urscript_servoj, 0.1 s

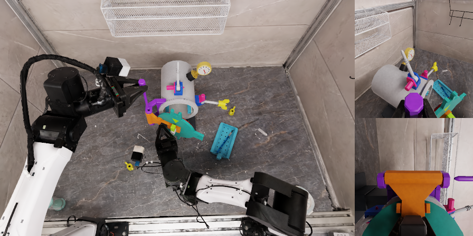R joints 67 109 54 56 54 -90, 313 72 204, 98 22 0, 1 -1 100, 22. L joints -9 79 80 -22 48 17, 363 118 388, 50 -84 -23, -86 -51 -1, 17. Camera 33 30 838, 45 -2 -89, -4 -100 0
servoj([1.1672, 1.9006, 0.9353, 0.9796, 0.9429, -1.5680]) # right
rq_move(194) # right
servoj([-0.1500, 1.3706, 1.4044, -0.3910, 0.8302, 0.2944]) # left
rq_move(209) # left

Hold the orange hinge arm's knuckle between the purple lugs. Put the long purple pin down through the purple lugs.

servoj([1.1663, 1.9024, 0.9354, 0.9784, 0.9481, -1.5733]) # right
rq_move(225) # right
rq_move(252) # left
